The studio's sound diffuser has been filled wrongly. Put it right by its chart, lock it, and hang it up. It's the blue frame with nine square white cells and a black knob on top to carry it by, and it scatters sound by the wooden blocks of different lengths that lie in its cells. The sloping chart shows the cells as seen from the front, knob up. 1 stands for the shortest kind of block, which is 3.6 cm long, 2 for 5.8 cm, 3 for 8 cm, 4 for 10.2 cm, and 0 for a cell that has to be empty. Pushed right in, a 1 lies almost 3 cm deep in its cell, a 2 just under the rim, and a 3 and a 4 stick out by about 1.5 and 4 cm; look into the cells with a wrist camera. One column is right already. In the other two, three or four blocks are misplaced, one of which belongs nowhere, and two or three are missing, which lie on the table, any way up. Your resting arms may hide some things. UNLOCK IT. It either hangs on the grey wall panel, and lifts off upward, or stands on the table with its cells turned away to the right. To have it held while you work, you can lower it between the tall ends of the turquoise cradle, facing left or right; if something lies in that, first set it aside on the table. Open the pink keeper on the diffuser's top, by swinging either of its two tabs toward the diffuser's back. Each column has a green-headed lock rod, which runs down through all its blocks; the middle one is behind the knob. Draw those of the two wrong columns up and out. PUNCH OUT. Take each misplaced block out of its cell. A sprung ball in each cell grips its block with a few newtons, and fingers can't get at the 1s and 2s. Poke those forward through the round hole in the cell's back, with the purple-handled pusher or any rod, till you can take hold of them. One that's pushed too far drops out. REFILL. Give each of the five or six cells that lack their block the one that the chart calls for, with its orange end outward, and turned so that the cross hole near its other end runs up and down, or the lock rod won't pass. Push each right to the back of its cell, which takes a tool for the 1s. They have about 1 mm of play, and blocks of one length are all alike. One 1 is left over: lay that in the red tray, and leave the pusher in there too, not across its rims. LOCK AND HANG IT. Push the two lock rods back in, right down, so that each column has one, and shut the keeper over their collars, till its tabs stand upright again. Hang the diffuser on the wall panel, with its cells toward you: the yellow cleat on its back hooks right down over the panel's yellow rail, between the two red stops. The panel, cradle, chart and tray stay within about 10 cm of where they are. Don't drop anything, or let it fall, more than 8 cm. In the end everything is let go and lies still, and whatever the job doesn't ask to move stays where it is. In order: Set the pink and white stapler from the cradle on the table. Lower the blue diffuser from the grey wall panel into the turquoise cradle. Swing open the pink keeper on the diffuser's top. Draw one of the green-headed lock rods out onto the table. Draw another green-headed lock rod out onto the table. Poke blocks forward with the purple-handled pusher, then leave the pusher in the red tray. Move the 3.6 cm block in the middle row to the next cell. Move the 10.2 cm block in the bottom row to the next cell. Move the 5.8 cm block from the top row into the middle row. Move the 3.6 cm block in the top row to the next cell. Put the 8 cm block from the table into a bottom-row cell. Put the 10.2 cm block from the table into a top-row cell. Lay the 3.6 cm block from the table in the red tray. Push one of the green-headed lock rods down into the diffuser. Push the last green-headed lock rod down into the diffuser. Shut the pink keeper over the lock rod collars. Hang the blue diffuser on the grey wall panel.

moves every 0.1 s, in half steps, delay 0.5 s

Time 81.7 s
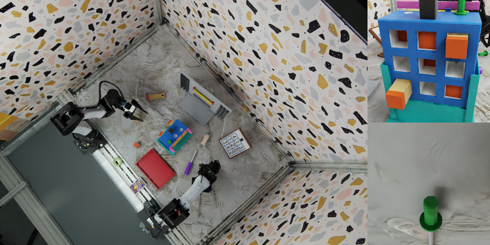C581 R523862217495591459600501492043 L452834311588504452452500412043

R482466607618526464500
R483460610619524465500
R488456601608522468500
R492448599601518468500
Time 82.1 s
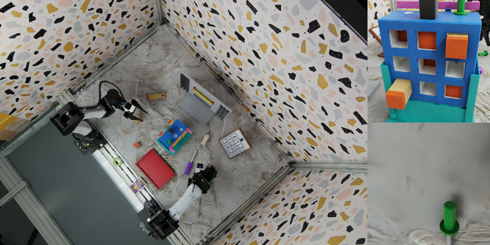C581 R516860221500599489599498483043 L452834311588504452452500412043

R499444587588514472500
R501446574577512475500
R505446563561508477500
R508448555549506479500
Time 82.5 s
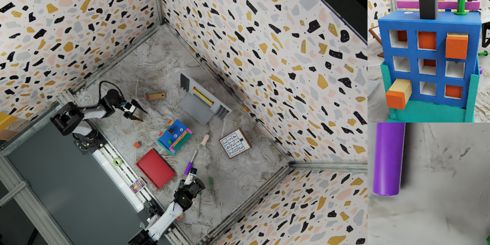C581 R508863227514593534595497468043 L452834311588504452452500412043

R511448545538502482500
R513450537531502483500
R515452530525502484500
R514456529522500485500
